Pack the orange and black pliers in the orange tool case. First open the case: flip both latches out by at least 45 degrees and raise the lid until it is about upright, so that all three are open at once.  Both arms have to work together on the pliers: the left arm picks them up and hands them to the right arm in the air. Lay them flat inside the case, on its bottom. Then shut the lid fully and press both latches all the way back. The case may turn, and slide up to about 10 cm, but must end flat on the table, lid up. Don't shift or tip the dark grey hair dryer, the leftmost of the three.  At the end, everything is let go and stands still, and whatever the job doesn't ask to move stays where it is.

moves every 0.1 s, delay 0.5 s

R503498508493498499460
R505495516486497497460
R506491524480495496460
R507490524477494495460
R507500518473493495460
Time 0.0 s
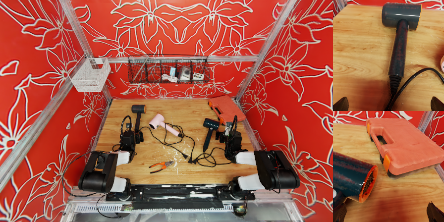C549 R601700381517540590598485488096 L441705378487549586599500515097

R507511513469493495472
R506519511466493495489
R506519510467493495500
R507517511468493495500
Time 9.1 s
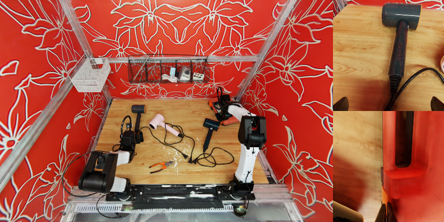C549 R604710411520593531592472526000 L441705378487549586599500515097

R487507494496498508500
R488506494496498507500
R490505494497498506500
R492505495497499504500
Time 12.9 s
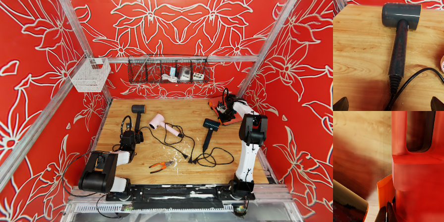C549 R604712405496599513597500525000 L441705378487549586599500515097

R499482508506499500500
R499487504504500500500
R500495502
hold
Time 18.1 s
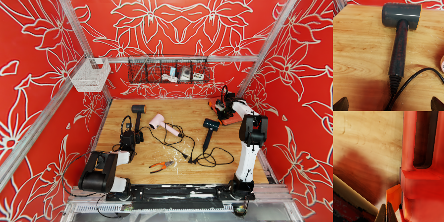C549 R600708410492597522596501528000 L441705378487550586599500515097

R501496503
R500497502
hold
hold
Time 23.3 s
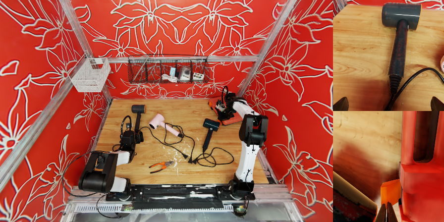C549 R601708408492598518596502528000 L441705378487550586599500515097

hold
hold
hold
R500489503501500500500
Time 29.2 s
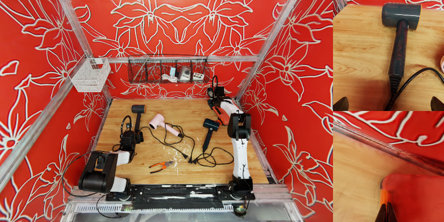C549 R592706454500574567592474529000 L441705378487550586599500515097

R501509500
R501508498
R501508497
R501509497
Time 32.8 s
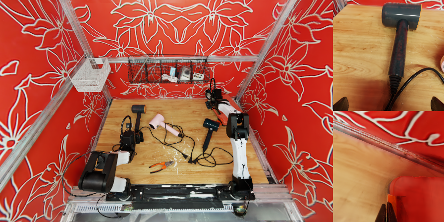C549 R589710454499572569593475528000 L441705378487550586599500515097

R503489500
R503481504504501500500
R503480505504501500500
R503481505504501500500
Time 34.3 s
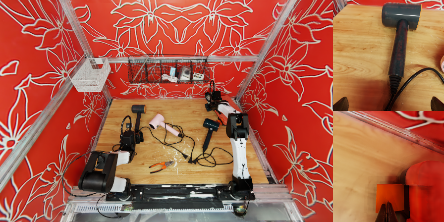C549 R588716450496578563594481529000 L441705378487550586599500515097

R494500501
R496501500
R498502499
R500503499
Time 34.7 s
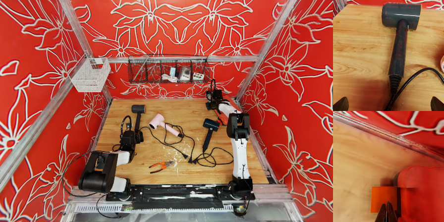C549 R589713452497576565594480528000 L441705378487550586599500515097

R501503499
R501503499
R501503499
R501503499
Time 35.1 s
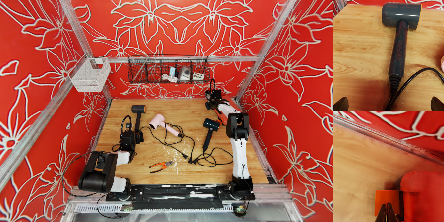C549 R587712452496575566594480528000 L441705378487550586599500515097

R501503499
R501503499
R501503499
R501495499
R500486500
R503483501497500505500
R505481501497500510500
R508488500494500516500
R511504495490501519500
R510515493489501515500
R503529490489500510500
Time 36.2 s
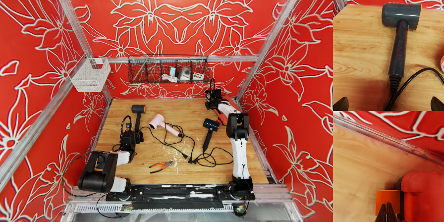C549 R587710452495575566594481529000 L441705378487550586599500515097

R497539488488500506500
R494538490489499504500
R495536492490499503500
R495535493491500502500
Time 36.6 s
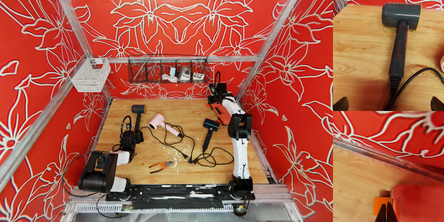C549 R589697456485571569595491529000 L441705378487550586599500515097

R497528495493500502500
R498513497497500501500
hold
R499496501
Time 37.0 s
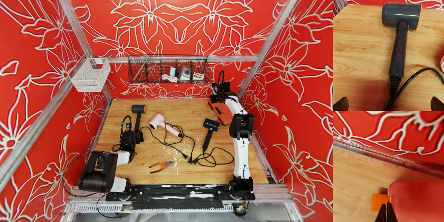C549 R591697455482572567596498529000 L441705378487550586599500515097

R500496501
R500496501
R500496501
R500495502
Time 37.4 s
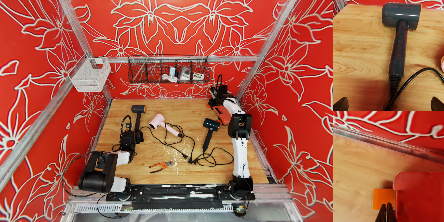C549 R590706453480577561596502529000 L441705378487550586599500515097

R500494502
R500493502
R500494502
R500495501
R500495500
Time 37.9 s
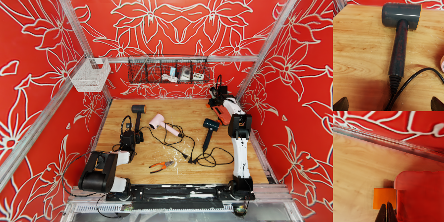C549 R590707452480577560596502529000 L441705378487550586599500515097

R501495500
R501485497501500500528
R502474494501500500528
R510477482503500500519
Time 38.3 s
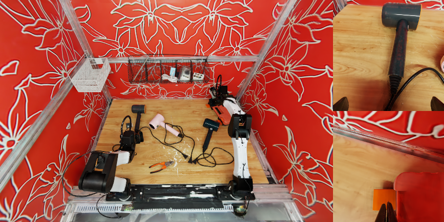C549 R590707453480577561596502529000 L441705378487550586599500515097

R519483471504500501500
R523491469505500501500
R526492480508500500500
R524494488509499499500
R518496490508498499500
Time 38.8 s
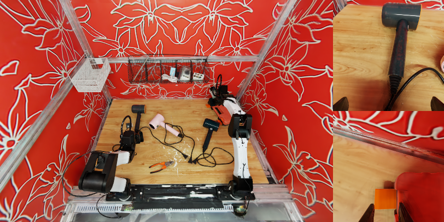C549 R589705452480577561596502529027 L441705378487550586599500515097

R513496491507498499500
R510493497506498499500
R508493498506498499500
R508495499505499499500
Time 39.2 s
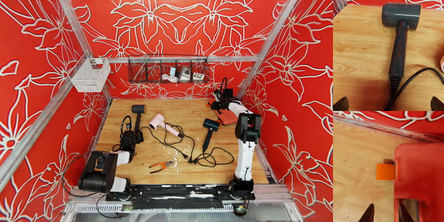C549 R594704440479576561596504528027 L441705378487550586599500515097

R508499495503499499500
R508500496
R508500496
R508500495
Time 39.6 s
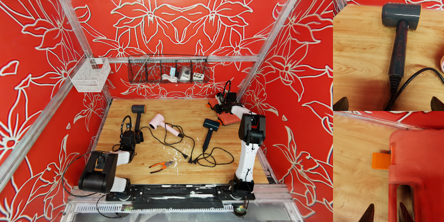C549 R597705436478574564596503529027 L441705378487550586599500515097

R508498496
R508496499
R507494501503500499500
R506494501
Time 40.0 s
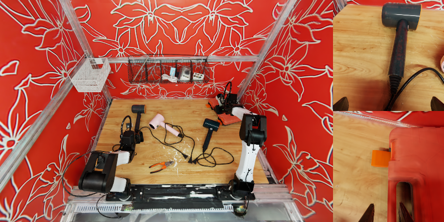C549 R598707435478573564595503530027 L441705378487550586599500515097

R506495500
R506495501
R505496501
R503498500
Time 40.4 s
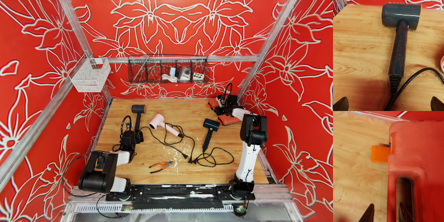C549 R598708433478573565595503530027 L441705378487550586599500515097

hold
hold
hold
hold
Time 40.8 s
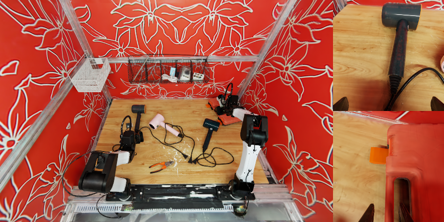C549 R599707433478572566595502530027 L441705378487550586599500515097

hold
hold
hold
hold
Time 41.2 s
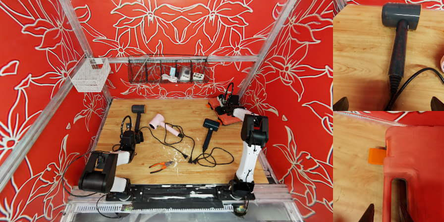C549 R600706434478572566595501530027 L441705378487550586599500515097

R500503500
R501507500
R501509499
R501511500
R501511500
R502512500
R502514500
R502515500
R502513500
R502513500
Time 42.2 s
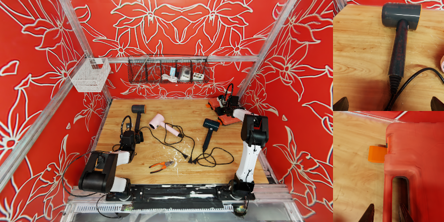C549 R600708433478571567595501530027 L441705378487550586599500515097

R502514499
R501514499
R501514499
R501514499
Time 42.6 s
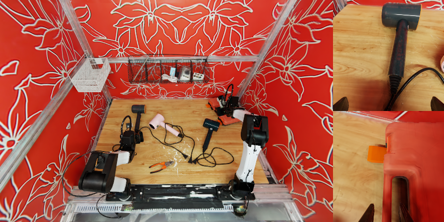C549 R600708433478571567595501530027 L441705378487550586599500515097

R501514498497500500500
R501512498
R500508499
R500503499
R500502499
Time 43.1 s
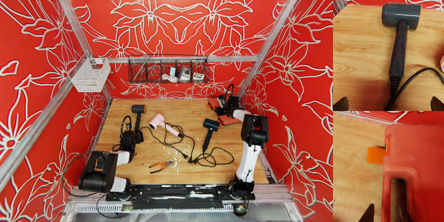C549 R600708434478570568595501530027 L441705378487550586599500515097

hold
hold
R500501500499501500494
R500500500499501500494
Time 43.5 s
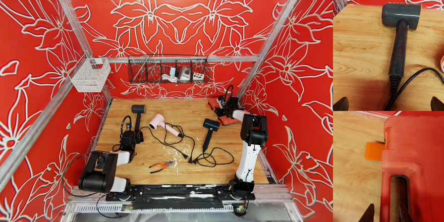C549 R600711433478571567595501530027 L441705378487550586599500515097

R500500500499501500488
R500500500499501500488
R500500500499501500490
R501500500499501500493
R502500500499501500493
R502500500499501500495
R498500506499503500495
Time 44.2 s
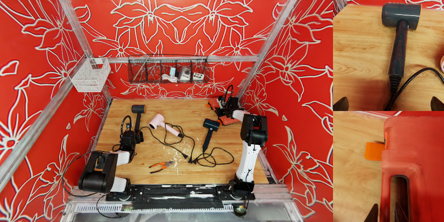C549 R600711433478571567595501530015 L441705378487550586599500515097

R495500512500505500504
R492500517500507500500
R489500520500508500500
R484500520500510500500
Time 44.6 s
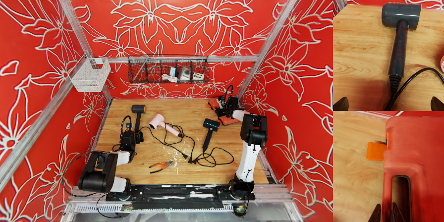C549 R600711433477571566595502531011 L441705378487550586599500515097

R481500519501511500500
R477501517501512501500
R474501516501513501500
R473501516501513501500
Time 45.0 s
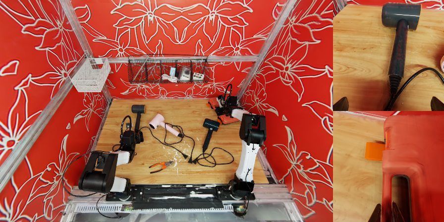C549 R600711436481572567597501526011 L441705378487550586599500515097

R475501513501512501500
R477501511501510502500
R483501507501506502500
R484501506501505502500
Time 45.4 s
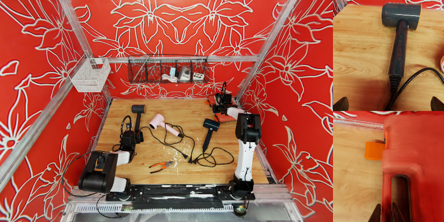C549 R596711442490572568599500515011 L441705378487550586599500515097

R485501505500504502500
R483501506500504502500
R482501506500504501500
R482502505501504501500
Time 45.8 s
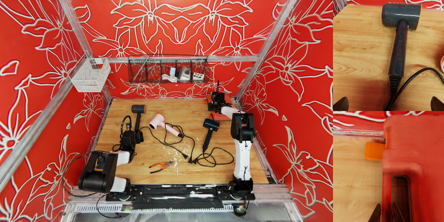C549 R591711446499572569600499503011 L441705378487550586599500515097

R483502504501503501500
R485501503
R487501502
R488501502
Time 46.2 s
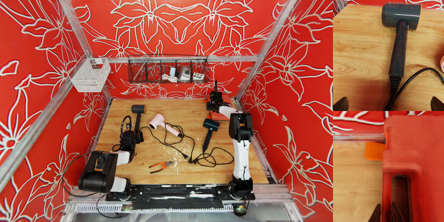C549 R589711447502572569600500497011 L441705378487550586599500515097

R488501501
R488502501
R488501501
R488501501
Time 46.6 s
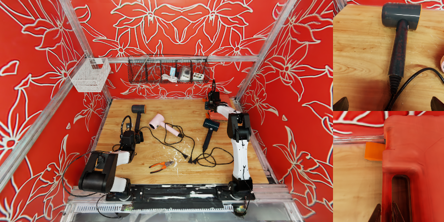C549 R588711448506572569600499493011 L441705378487550586599500515097

R490501501
R491501501
R492501500500497502500
R493501500500497501500
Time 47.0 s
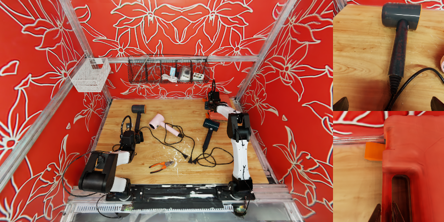C549 R587711449506572569600499492011 L441705378487550586599500515097

R493501500
R494501500
R496501500
R497501500
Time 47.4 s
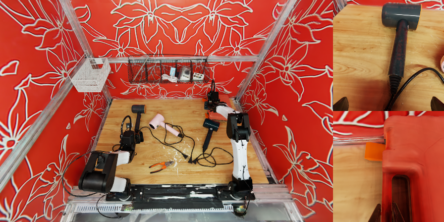C549 R587711449507572569600499491011 L441705378487550586599500515097

R499501499
hold
hold
hold
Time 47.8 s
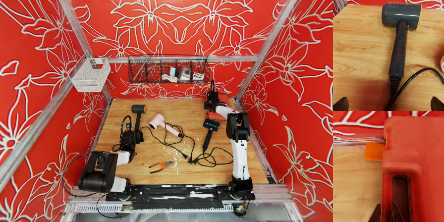C549 R586711449506571570600500492011 L441705378487550586599500515097

hold
hold
hold
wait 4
R501502499
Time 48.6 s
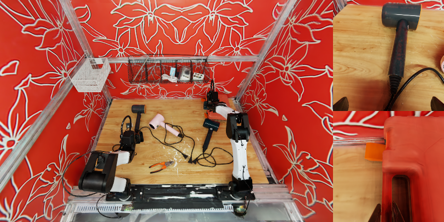C549 R585711449505571570600500493011 L441705378487550586599500515097

R502495499499501504500 L504494491496506503479
R502489499500501508500 L508488482491511506479
R504478499500501515500 L512483474488516508488
R506468499501501521500 L513484471484519510500
R509458499501501526500 L515496468480521511500
R511448499503502528500 L516506464477521512500
R513440499504503530500 L518511462476521512500
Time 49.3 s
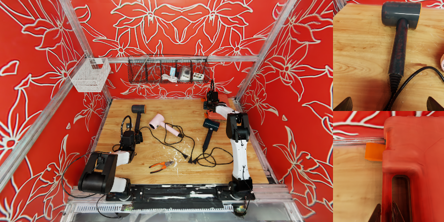C549 R585711449504571570600500494011 L442704377488551585599501514082

R516434499505504531500 L521511462477521512500
R521433500505504532500 L524509464478521511500
R524435500505505532500 L525508464479521511500
R528439499505505532500 L523508465480521511500
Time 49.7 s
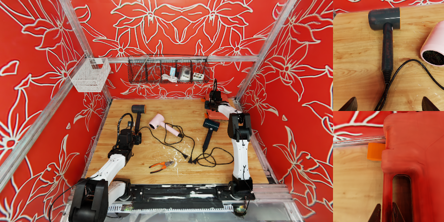C549 R585710449492573568599514496011 L446695371498556583599510496076

R531441499505506531500 L522507465481521511500
R535444499505506531500 L521506465482520511500
R538447499504507531500 L521506466482520511500
R541452499504507531500 L520506466481519511500
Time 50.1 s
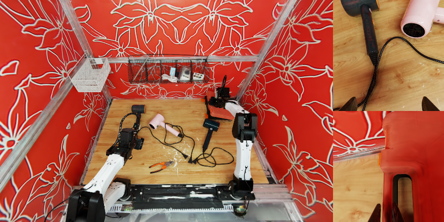C549 R587700448472568568591540497012 L452696362506571570595517475076

R542457499503507531500 L518506466481519512500
R543462499502507531500 L518505466482518512500
R543467499502506531500 L517505466482518512500
R543473500502505530500 L516505466482518512500
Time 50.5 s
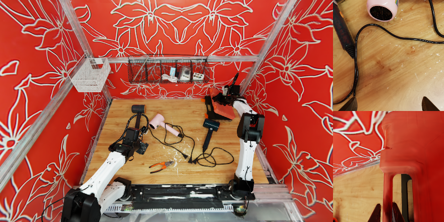C549 R593689448454556568576565497012 L460696353512582556585520452076

R543476501502504530500 L515504467483518513500
R542481501501504529500 L514505466483518512500
R542486501500505528500 L514506466483517512500
R539490502500505525500 L512510467484516512500
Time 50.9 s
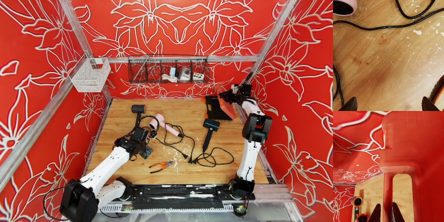C549 R602679447441539571553585497012 L469697345515591539571518432076

R535494503499505522500 L512512468484516511500
R526497504499505517500 L506509475488511509500
R523499504498506514500 L504508479490509507500
R520501505498506512500 L503507482491507506500
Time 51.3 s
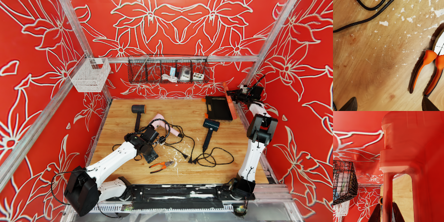C549 R614672446433519572526596499012 L476698337512597523554513417076

R519501505497506512500 L504508482492507505500
R518502505497506511500 L503508484492506505500
R516502505497506510500 L502506486493505504500
R515503506497506509500 L501505488494504504500
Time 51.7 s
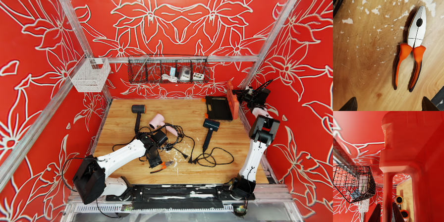C549 R622669446430505571508600500012 L481702330505599510540507409076

R515502506496506504500 L499502491495503503500
R516502506496506500500 L498500493496502502500
R515502506496506495500 L497499494497501502500
R516501506496507491500 L497499495497501502500
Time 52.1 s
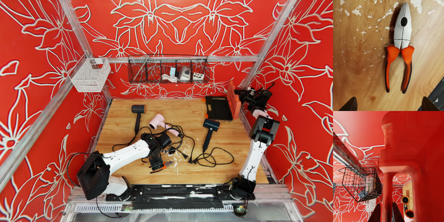C549 R625668446430500571501600501012 L484704326502600505534504406076

R518500505497508487500 L497499495497501502500
R521500504497509485500 L497499495497501502500
R522500504498511487500 L497499495497501502500
R523499504499511491500 L497500495497501502500
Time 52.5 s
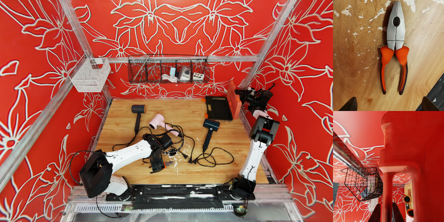C549 R625668446429499570500600500012 L485706325501600503532502405076

R523499504499511493500 L498500496
R525498504500512495500 L498500498
R526498504500512496500
R526498504500512496500
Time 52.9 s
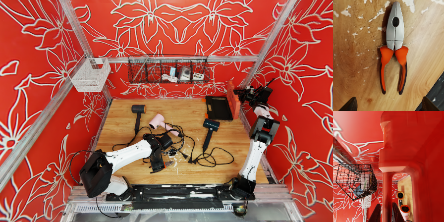C549 R623668446426507567509600498012 L485705325501600502532501405076

R525498504500512496500
R525498504500511496500
R524498504500511497500
R520499504499510497500
